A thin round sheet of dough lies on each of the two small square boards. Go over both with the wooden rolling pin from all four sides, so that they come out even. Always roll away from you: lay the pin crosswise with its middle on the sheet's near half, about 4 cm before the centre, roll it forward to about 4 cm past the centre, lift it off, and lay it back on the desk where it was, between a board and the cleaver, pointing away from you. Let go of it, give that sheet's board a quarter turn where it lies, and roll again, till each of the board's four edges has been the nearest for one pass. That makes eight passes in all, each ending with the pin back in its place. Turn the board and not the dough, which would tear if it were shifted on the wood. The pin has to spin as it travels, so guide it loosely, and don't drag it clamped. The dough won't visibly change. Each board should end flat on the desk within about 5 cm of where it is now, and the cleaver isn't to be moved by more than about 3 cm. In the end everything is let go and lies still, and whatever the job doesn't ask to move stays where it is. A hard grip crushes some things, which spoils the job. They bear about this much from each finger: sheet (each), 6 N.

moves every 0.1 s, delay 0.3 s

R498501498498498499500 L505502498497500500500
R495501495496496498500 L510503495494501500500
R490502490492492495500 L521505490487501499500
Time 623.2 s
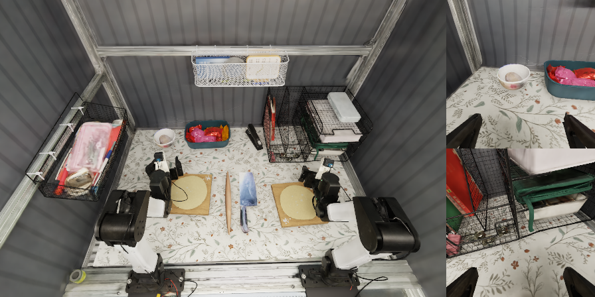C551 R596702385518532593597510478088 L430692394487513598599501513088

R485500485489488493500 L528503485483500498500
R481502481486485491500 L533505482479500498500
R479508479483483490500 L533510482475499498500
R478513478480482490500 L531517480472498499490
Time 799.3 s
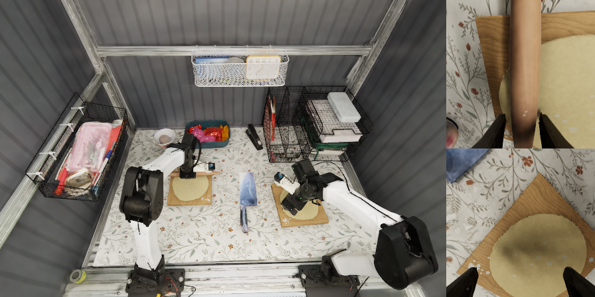C551 R565707351490596526569488572088 L456712392499597525500525403035

L497518491491500501500
L498515495494500501500
L498514498495500500500
L498513499496500500500
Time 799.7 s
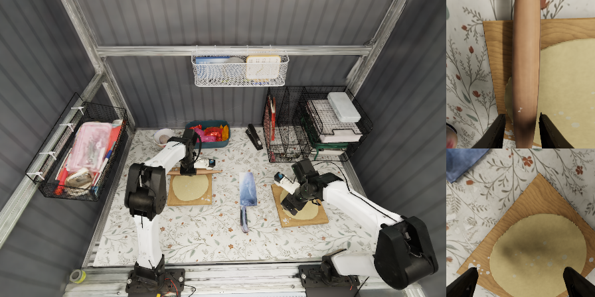C551 R565707351490596526569488572088 L456712392500598518500518402035

L499512499496499500500
L499507499
L500503499
hold
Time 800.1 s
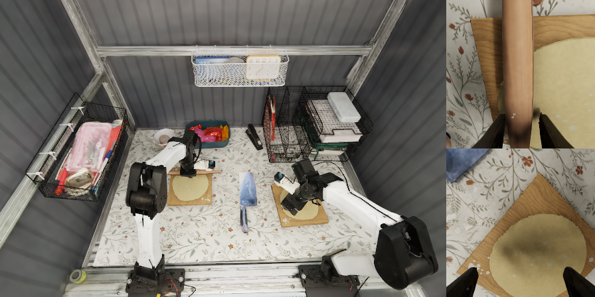C551 R565707351490596526569488572088 L456715391500599515500515401035

hold
hold
hold
hold
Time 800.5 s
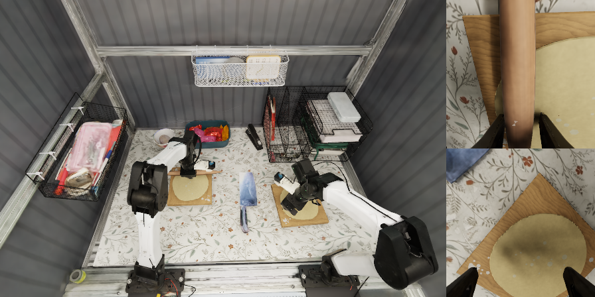C551 R565707351490596526569488572088 L456716391500599513500513401035

L500501500500500500485
L500501500500500500485
L500501499500500500491
L500501499500500500493
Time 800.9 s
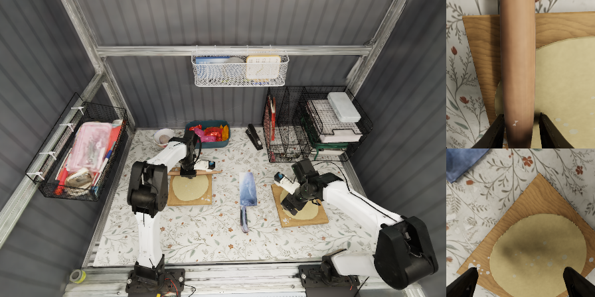C551 R565707351490596526569488572088 L456716391500599513500513401032

L500501499500500500493
L500501499500500500493
L500498499
L500494499
L503486496500497500490
L506478494500494500490
L514474491500486499490
L520471490501480498490
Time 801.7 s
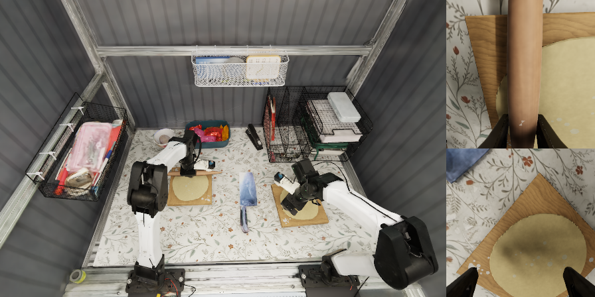C551 R565707351490596526569488572088 L456716392500599513501513401027

L526474488502475498490
L527477486502472499490
L525478486503470499490
L524478488504469499490
